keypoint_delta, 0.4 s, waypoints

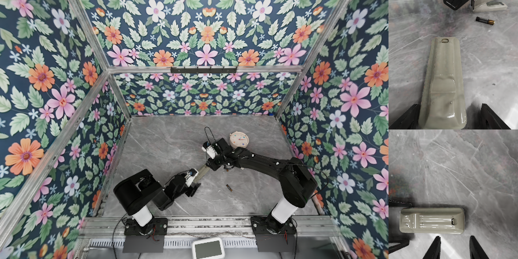R 84 816 427, -44 85 29, 71 13 69, 35. L -1 886 352, 61 53 59, 70 -1 -72, 72. Camera 901, 0 77 64, 100 0 0

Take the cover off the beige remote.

R500501500505503503499501496 L502499500502499501494498505
